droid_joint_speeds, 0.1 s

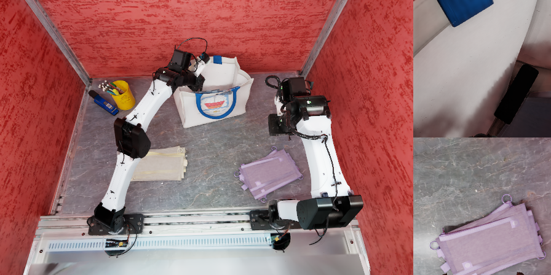R joints 2 77 85 -81 -1 2, 268 -295 251, 29 0 -96, 0 -100 0, 47. L joints -28 147 149 -44 11 18, 570 -32 183, 55 -51 -67, -74 -67 -9, 13. Camera -115 -40 934, 47 -1 -88, -3 -100 -1

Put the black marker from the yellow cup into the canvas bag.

[0.00, 0.00, 0.00, 0.00, 0.00, 0.00, 0.50, 0.01, -0.07, -0.18, 0.12, 0.08, 0.01, 1.00]
